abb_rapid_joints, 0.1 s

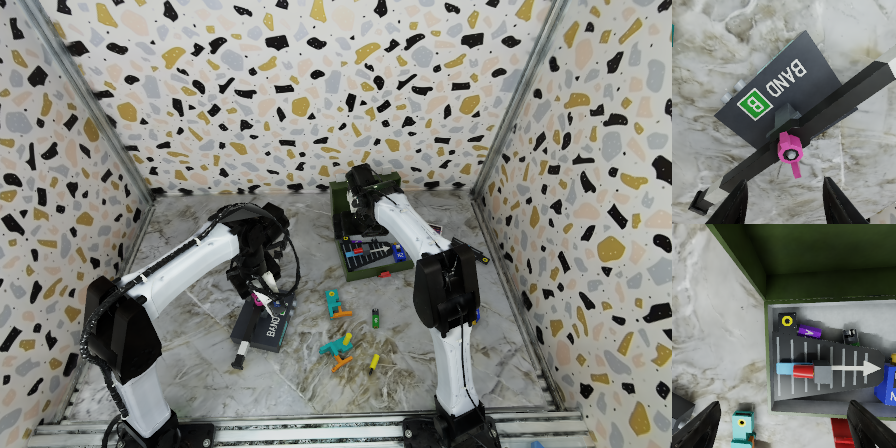R joints 21 123 111 -58 -4 12, 464 -122 146, 33 17 -93, 18 -98 -11, 92. L joints -34 107 96 -81 -3 109, 287 119 161, 1 5 -100, -59 81 3, 50. Camera -119 -55 884, 64 -2 -77, -3 -100 0
T_ROB_R: MoveAbsJ [21.2,122.7,110.7,-57.6,-3.5,11.6], vmax, fine, tool0;
T_ROB_R: g_MoveTo 92.0;
T_ROB_L: MoveAbsJ [-34.4,107.2,96.2,-80.8,-2.7,109.2], vmax, fine, tool0;
T_ROB_L: g_MoveTo 50.0;

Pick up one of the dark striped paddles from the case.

T_ROB_R: MoveAbsJ [20.6,125.5,111.5,-62.3,-0.2,9.2], vmax, fine, tool0;
T_ROB_R: g_MoveTo 92.8;
T_ROB_L: g_MoveTo 50.3;
